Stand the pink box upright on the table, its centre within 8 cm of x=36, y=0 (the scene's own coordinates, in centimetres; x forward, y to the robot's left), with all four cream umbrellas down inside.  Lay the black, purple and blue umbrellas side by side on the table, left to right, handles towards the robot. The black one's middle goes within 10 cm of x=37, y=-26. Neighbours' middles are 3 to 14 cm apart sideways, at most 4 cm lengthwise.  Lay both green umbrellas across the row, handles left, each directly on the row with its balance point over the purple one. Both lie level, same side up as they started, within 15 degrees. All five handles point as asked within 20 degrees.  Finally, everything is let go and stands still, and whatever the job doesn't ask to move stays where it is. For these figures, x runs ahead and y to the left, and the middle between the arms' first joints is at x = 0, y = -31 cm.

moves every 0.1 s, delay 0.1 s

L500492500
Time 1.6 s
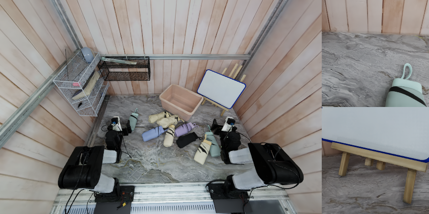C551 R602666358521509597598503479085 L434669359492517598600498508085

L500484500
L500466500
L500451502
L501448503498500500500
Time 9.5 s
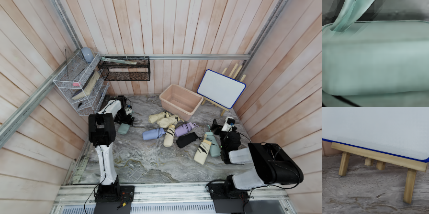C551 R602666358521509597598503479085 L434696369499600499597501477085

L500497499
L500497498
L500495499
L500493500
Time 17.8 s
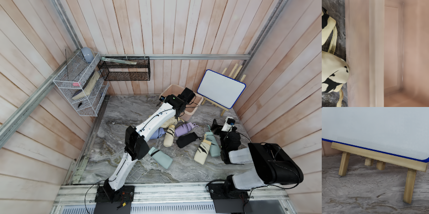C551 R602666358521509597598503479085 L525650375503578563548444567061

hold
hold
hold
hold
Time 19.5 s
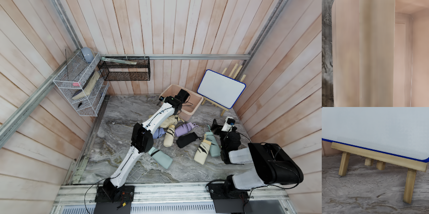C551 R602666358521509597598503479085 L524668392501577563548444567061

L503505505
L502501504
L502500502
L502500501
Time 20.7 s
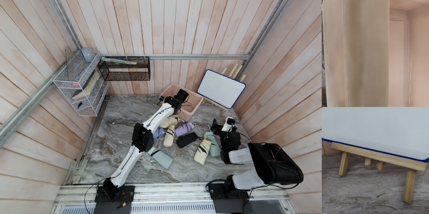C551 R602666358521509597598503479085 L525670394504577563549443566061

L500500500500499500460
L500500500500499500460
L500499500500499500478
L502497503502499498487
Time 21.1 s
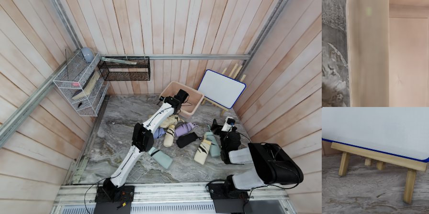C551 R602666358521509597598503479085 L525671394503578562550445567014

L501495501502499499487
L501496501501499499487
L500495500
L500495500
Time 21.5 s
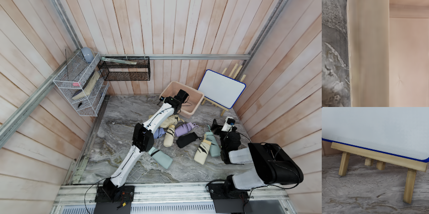C551 R602666358521509597598503479085 L525671394504578562550444567014

L500496500
L500496500
L500496501
L500496501
L500496501
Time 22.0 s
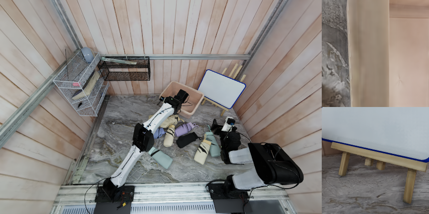C551 R602666358521509597598503479085 L525671394503579562550445567014

L501496502
L501496502
L501496502
L501496502
L501497502
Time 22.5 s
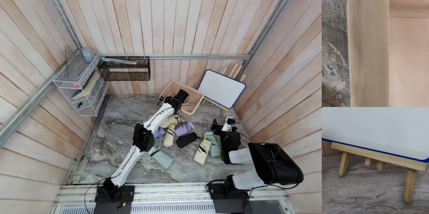C551 R602666358521509597598503479085 L525671394503579562549445567014

L501497502
L501497502
L501497502
L501498502
L501499501
L500499501
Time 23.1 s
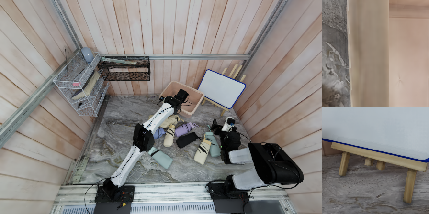C551 R602666358521509597598503479085 L525670394503578562549445567014

hold
hold
hold
hold
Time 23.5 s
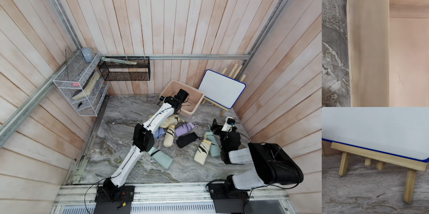C551 R602666358521509597598503479085 L525670394504578563549444567014

hold
L499497500
L499497499
L500497499
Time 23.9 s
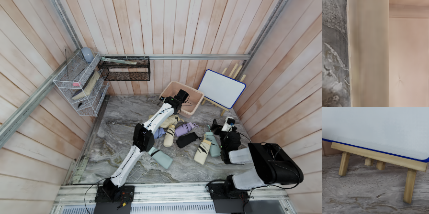C551 R602666358521509597598503479085 L525671394504578563549444567014

L499497499
L499497498
L499497498
L499487498507502496490
L498478498514503491490
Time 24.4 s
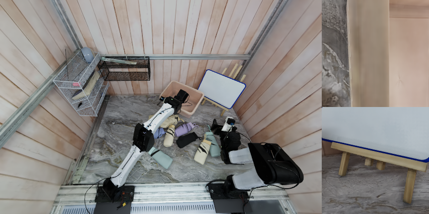C551 R602666358521509597598503479085 L525671395504577563549443567014

L499463498518504488490
L506447506521505486490
L513433514522504486490
L511425513520504487490
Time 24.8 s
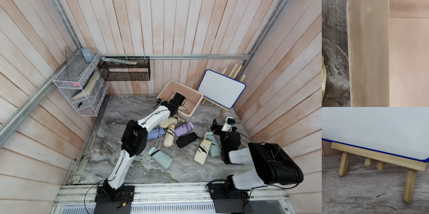C551 R602666358521509597598503479085 L521668390508572569548437561014

L507423508517504489490
L502426503514504491490
L495437499510505494490
L488445496506506497490
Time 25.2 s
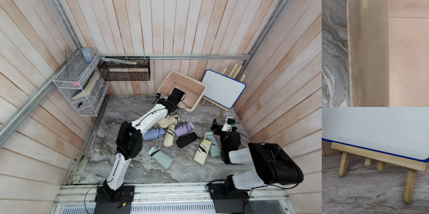C551 R602666358521509597598503479085 L522651391515563577544427552014

L477453490503508501490
L469459485500510503490
L458470478497514506490
L451483472493517509490
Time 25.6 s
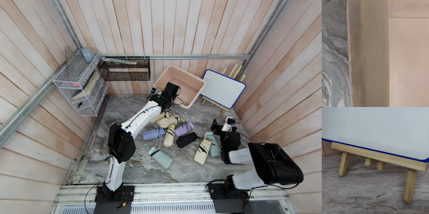C551 R602666358521509597598503479085 L513639388516562577548427549014

L445494468490520512490
L444500466489523513490
L445503463488526512490
L447504461488528512490
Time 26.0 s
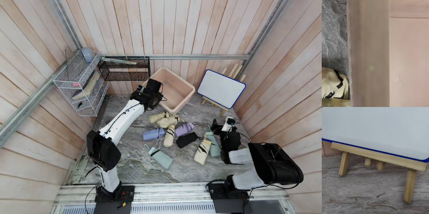C551 R602666358521509597598503479085 L491636380517571568563439549014

L448504460489529509490
L449504460490530507490
L450506459491530505490
L452507459492530504490
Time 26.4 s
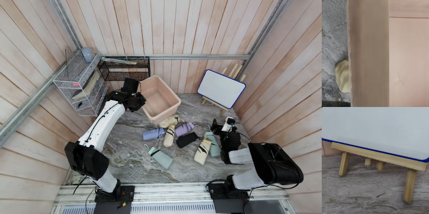C551 R602666358521509597598503479085 L467637370518580557578453542014

L456509459493529502490
L459510460494528500490
L462511461495525497490
L465511463496523496490
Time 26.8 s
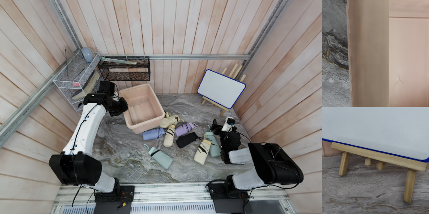C551 R602666358521509597598503479085 L445639359519586548587463532014

L469511465497520494490
L473511467497518493490
L476512469498516491490
L478511471499514491490
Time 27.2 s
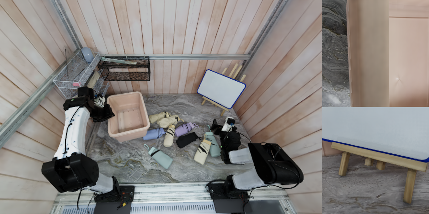C551 R602666358521509597598503479085 L426643350520588543591467525014

L482514473499513490490
L486516476500512489490
L493523481500511488490
L498529485500510487490
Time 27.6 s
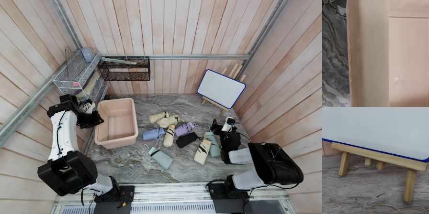C551 R602666358521509597598503479085 L413647342520589541593470521014

L506533491500509487490
L510533497502508488490
L514532502502506488490
L515530504503505488490
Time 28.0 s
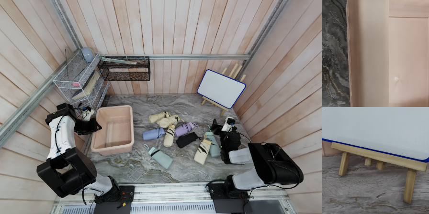C551 R602666358521509597598503479085 L409657337522590537594470518014

L515526506503504488490
L515524506503503488490
L515522505503503487490
L516521504502503487490
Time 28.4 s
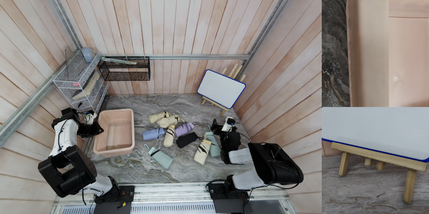C551 R602666358521509597598503479085 L408665337522590538594471516014

L517519503502503487490
L516518503501503487490
L514515502500502488490
L513512502500502489490
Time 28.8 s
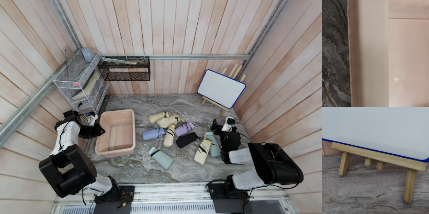C551 R602666358521509597598503479085 L409668338524589540594468515014

L512511501499502490490
L512511501499502490490
L512511501499502490490
L512511501499502490490
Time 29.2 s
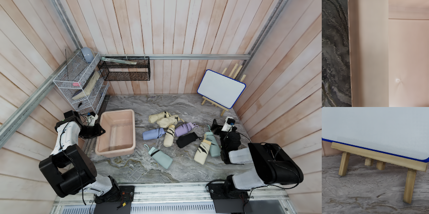C551 R602666358521509597598503479085 L410669338525588540593467515014

L512509500499502490490
L510506498499502492490
L508503496498501495490
L508503496498501495490
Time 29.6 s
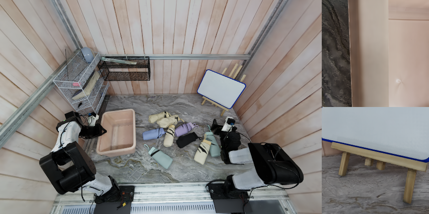C551 R602666358521509597598503479085 L410670339529587541592463514014

L508502496498501496490
L507502496498501496490
L506502496498501497490
L504502496498500498490
